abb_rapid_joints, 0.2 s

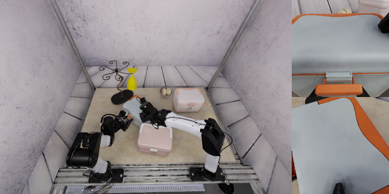R joints 53 110 86 -23 19 20, 354 77 170, 64 33 -69, 45 -89 -2, 0. L joints -3 88 18 50 36 11, 344 184 119, 72 -63 -28, -66 -75 0, 43. Camera -121 75 900, 65 -2 -76, -2 -100 1
T_ROB_R: MoveAbsJ [53.2,109.8,85.8,-23.5,18.5,20.0], vmax, fine, tool0;
T_ROB_R: g_MoveTo 0.0;
T_ROB_L: MoveAbsJ [-3.2,87.9,18.4,49.7,35.8,11.3], vmax, fine, tool0;
T_ROB_L: g_MoveTo 42.8;

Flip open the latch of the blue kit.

T_ROB_R: MoveAbsJ [53.3,110.1,85.8,-25.7,18.8,20.4], vmax, fine, tool0;
T_ROB_L: MoveAbsJ [-2.7,89.7,16.6,55.5,36.5,10.3], vmax, fine, tool0;
T_ROB_L: g_MoveTo 39.3;
